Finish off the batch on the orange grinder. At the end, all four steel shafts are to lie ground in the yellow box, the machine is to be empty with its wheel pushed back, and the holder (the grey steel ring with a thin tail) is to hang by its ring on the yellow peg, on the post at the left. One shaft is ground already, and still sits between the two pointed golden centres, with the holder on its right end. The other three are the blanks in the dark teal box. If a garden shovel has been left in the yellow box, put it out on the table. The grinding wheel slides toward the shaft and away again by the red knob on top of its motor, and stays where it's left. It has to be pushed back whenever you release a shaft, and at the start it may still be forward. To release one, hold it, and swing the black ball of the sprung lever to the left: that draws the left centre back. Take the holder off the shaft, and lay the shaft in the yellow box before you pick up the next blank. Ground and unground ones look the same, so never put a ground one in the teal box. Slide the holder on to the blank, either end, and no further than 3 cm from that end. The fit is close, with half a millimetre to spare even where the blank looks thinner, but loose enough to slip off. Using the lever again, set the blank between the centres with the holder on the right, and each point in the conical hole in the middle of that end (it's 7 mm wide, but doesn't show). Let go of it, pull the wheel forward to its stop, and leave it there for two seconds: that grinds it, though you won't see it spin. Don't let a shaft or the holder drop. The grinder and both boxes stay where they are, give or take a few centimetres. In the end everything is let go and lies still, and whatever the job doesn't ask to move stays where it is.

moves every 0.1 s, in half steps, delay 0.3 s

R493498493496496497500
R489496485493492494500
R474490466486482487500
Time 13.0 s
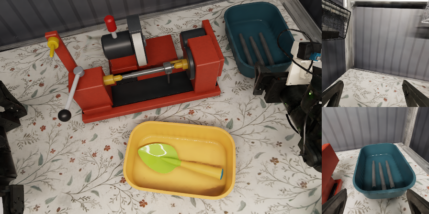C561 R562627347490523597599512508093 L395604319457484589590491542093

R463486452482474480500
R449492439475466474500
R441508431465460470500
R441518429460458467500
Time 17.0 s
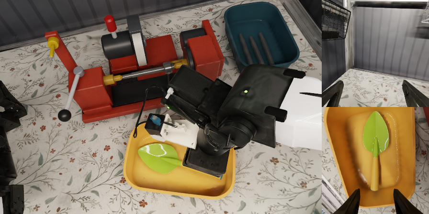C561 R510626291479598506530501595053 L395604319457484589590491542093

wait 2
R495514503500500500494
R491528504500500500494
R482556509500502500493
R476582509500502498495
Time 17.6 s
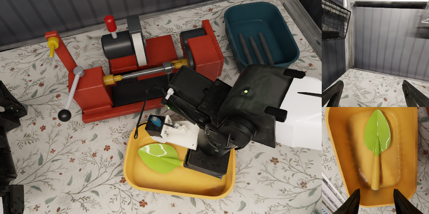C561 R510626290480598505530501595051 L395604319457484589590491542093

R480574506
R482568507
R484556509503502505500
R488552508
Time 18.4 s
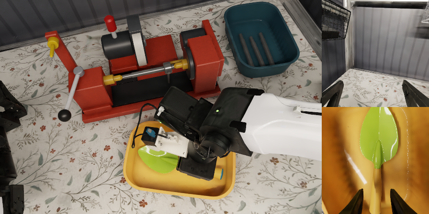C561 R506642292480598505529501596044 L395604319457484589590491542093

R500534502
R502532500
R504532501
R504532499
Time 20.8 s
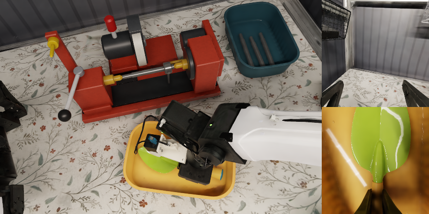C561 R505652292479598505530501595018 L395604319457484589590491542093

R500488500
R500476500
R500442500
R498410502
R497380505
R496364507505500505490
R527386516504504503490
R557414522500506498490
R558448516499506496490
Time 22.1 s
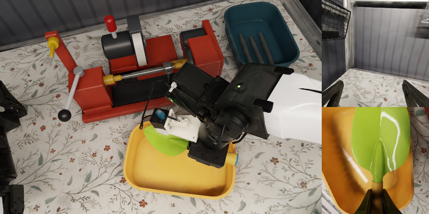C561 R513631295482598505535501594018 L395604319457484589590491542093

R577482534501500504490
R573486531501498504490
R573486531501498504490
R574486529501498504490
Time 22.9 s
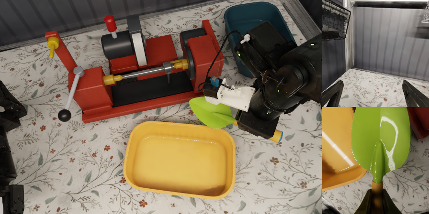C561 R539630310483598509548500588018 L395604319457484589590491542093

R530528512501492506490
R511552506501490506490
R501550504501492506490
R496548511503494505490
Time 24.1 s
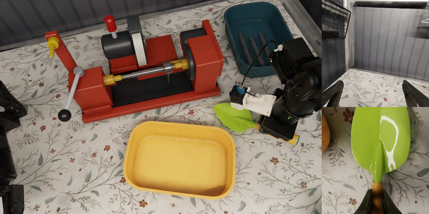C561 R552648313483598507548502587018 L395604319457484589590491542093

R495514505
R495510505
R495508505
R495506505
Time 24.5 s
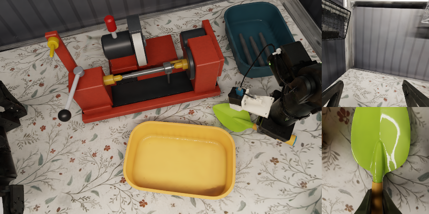C561 R552651314483598508548501587018 L395604319457484589590491542093

R495504505
R495500505
R495498503
R495498503
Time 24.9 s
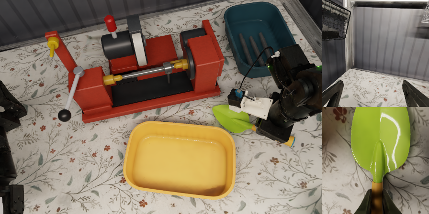C561 R552652314483598509548501587018 L395604319457484589590491542093

R495498503
R496498501
R496496501
R498496502
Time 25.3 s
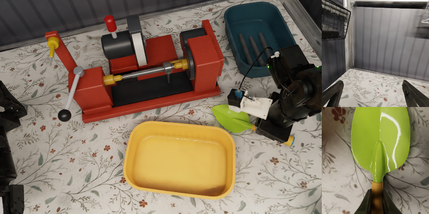C561 R552653314482598509548501588018 L395604319457484589590491542093

R497496504
R499496504
R499498504
R499496504
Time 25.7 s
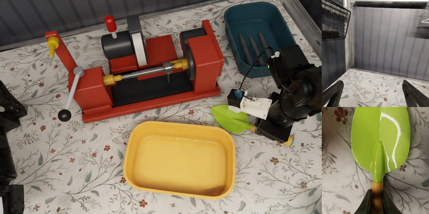C561 R551653314481598508548502588018 L395604319457484589590491542093

R499498504
R499498504502500500504
R499498504
R499498504
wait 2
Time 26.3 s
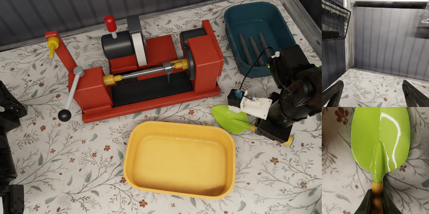C561 R551653314481598508547502588018 L395604319457484589590491542093

R500498502500500500514
R500498500500500500513
R500500500500500500509
hold
R501502496
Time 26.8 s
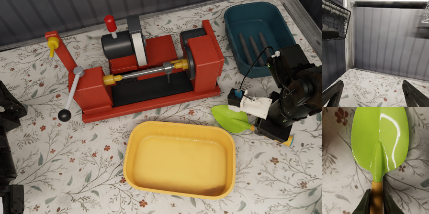C561 R551652315481598509547501588030 L395604319457484589590491542093

R501502496
R501494496500500500509 L507500497496502499500
R501486496500500500509 L511500496492504498500
R498460500502498500505 L529500490480508498495
R494432501504496501500 L542498482470512496494
R485408503508492500500 L555502481464516497492
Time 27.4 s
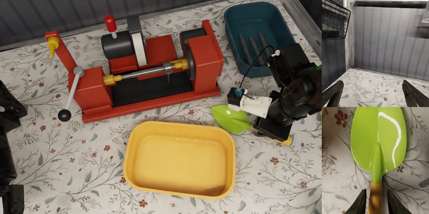C561 R551652315481598509547501588039 L395605319457485589590491542093

R478402498509488498500 L557518483458518496495
R476414487507486495500 L551542488452516494500
R473422482506484493500 L551552488450518496495
R473424484508482491500 L553540488452518496495
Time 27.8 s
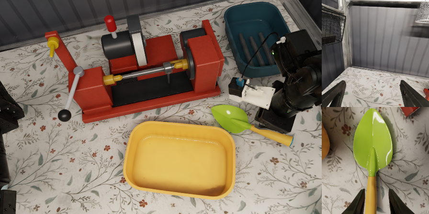C561 R548638318479597515545496589039 L401599315462495592592494538084

R471424490510484492500 L551524490458518496500
R459434500512484492500 L553514488460518496495
R446444503514484491500 L554514485458518496495
R442456506514484491500 L553518482460518496500
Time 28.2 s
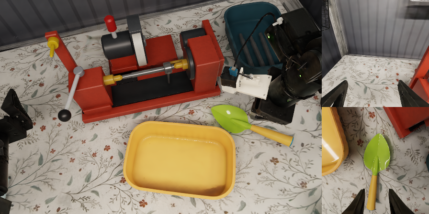C561 R542628317478596516537493593039 L407603313468514594594498533079

R436470513512488490500 L551516480460518496495
R435480519510490490500 L551514480462516494495
R430480524512492490500 L551510478462516494500
R453486519509496494500 L539504481475512495500
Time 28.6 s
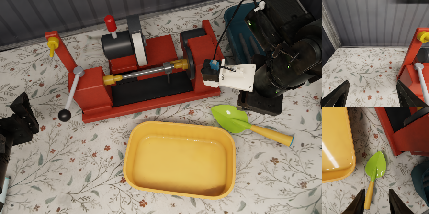C561 R531618319476595521525485596039 L414603312475531592597502525073

R451484519511498494500 L537502479475512495495
R445482521513496495500 L539502477473512494495
R423476527517492495500 L549494479471516494500
R445484521513494495500 L538492485479512494500
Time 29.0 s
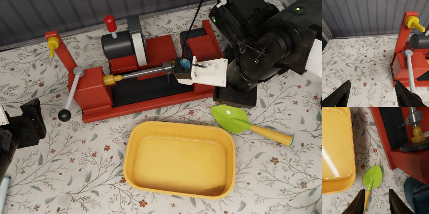C561 R520615322477594524517480596039 L421605309482547586598505518067

R449482522513496495500 L537502481475512493495
R442480525515494495500 L539510479471512494495
R423474527517490495500 L550506477467514493500
R443484519513494495500 L538502483476510495500
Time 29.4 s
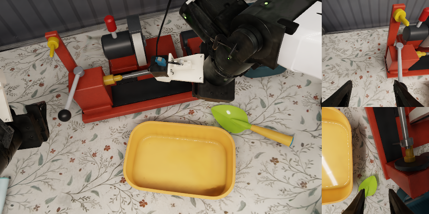C561 R510612325476593527511475596039 L426604307487557582599505512063

R447486518513494495500 L537504481475510495495
R443484519514492493500 L535506477473510494495
R425478526516488493500 L543502478471512494500
R443486519513490495500 L534498482479510494500
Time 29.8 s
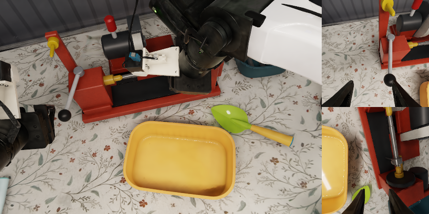C561 R500609327474592530506470595039 L430604306492565575600505507060

R447496520514488493500 L526502481481508494500
R447500522516488491500 L522504482483506494500
R435496528518486491500 L523500486487506495500
R447516528518486493500 L520496492491504496500
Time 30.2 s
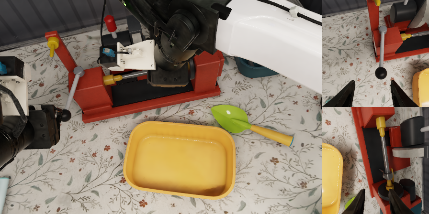C561 R488606331472590534499464593039 L435605304496574567600503502057

R468530526516488493500 L514494493495502497500
R482534529514490493500 L509492496
R482536529513492495500 L509492498
R484538527511494494500 L508490500
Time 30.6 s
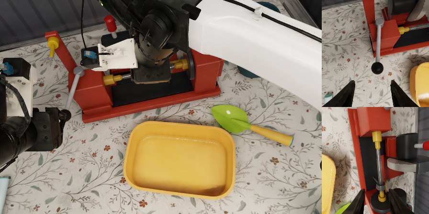C561 R481607334471588537492459591039 L436605303498577564600503500057

R488530520509496496500 L510490500
R492526519509498496500 L508492500
R494526519509498498500 L506496499
R496530520509500496500
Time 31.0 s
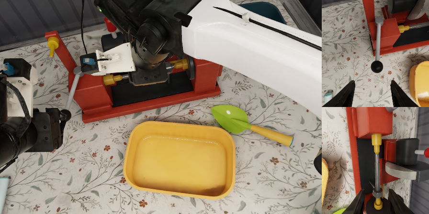C561 R478610336470587538487457589039 L437605303498577563600503500057

R498530520509500496500
R498526522509500498500
R498524520507502497500
R500518518507502497500
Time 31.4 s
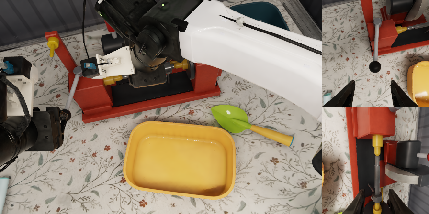C561 R477613337469587539484455588039 L438604303499577563600502500057

R499514514505502497500
R500516512505504497500
R502516511503504496500
R502516513503504496500
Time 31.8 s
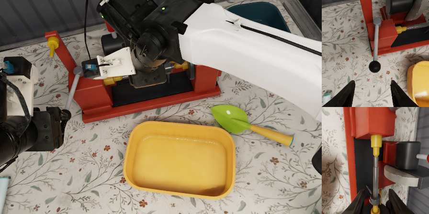C561 R477613338468586540484453587039 L438604303499577563600502500057

R502516509
R503512507
R504506503
hold
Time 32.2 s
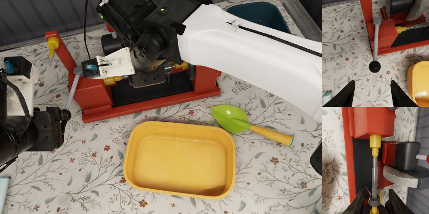C561 R477615339469586541484453587039 L438604303499577563600502500057

hold
hold
hold
hold
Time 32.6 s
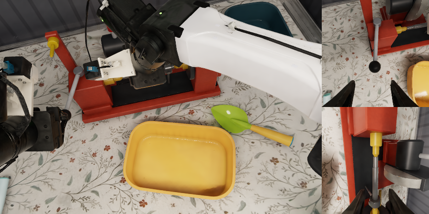C561 R477616340470586542484453587039 L438604303499577563600502500057

R499506504 L501510506
R500516508 L500520512
R499534516 L501540523
R498546520 L503552527
R494542519 L500552522
R492536517502500500494 L500548520
R489526514502498502494 L498538520
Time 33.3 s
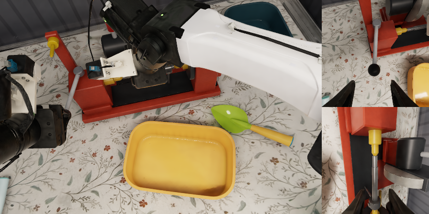C561 R478619342471586542485453587039 L438608306499577563600502500057

R489520512 L496538518
R491520513 L495536513
R494520511 L496534509
R495516505 L497526505
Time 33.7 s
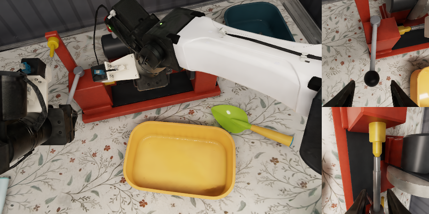C561 R478624344471586543485452587034 L439613309499577563600501500057

R493516505 L495526503
R493516505 L495528503
R493520505 L495532503
R493516503 L494530501
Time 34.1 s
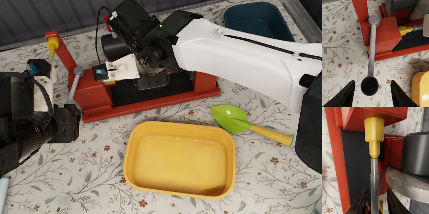C561 R478626346471586543486452586034 L439615310500577564600501499057

R494512501 L494524499
R494508499 L493518496
R495506497 L493516494
R495506497 L493516494
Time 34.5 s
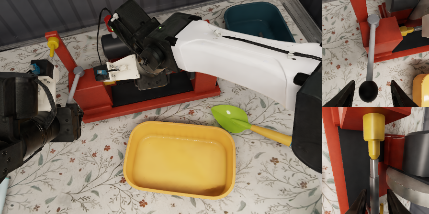C561 R478628347471585543486451586034 L440617311500577564600501499057

R495508495 L493516494
R495506495 L493514494
R497506495 L495510497498502502489
R496502497 L498504500500502500489
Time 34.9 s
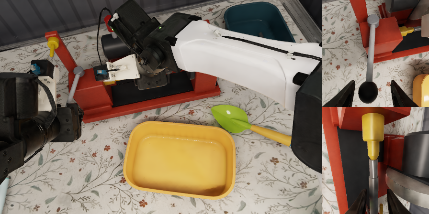C561 R478628347471585543485451586034 L440617311500577564600501499057

L500500500500502500478
L500500500500500500483
L500500500500500500491
hold
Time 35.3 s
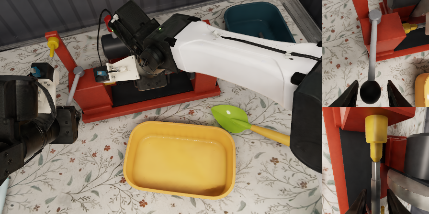C561 R477629346471586542485452587034 L439619311499577563600501499035

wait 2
L502500498500500500491
L500500500500500500491
L502500498500500500494
L502500498500500500494
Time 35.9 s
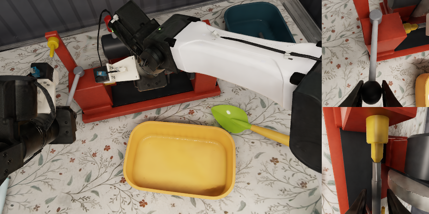C561 R477629346471586542485452587034 L438619311499577563600502500028

L502500500500500500494
L502500500500500500504
L500500500
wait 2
R500498500500502500466
R500498500500502500466
R500498502502500500488
R502498502502502500489
